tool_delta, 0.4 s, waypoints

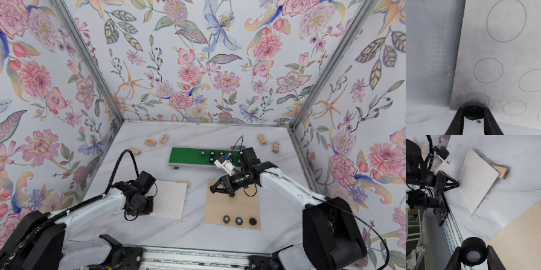R 45 669 286, -83 55 -6, 46 75 48, 29. L -262 788 236, -1 100 7, 99 0 12, 24. Camera 809, -1 76 65, 100 1 0

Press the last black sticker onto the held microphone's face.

R535443487534527522493 L510517434466501502497
